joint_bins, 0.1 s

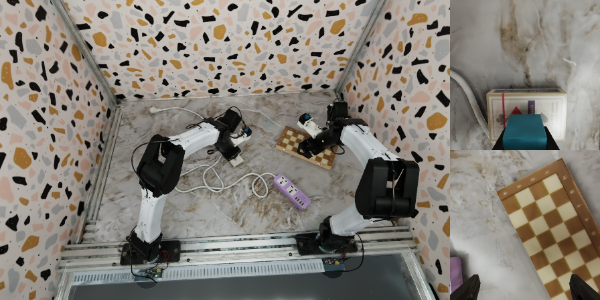R joints -7 88 62 -44 -16 -35, 342 -296 110, 36 23 -90, 53 -85 -1, 88. L joints -38 122 93 -44 6 19, 363 0 45, 17 -26 -95, -84 -54 0, 28. Camera -155 40 879, 54 -1 -84, -5 -100 -2

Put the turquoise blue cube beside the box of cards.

128 128 128 128 128 128 235 128 128 128 128 128 128 47
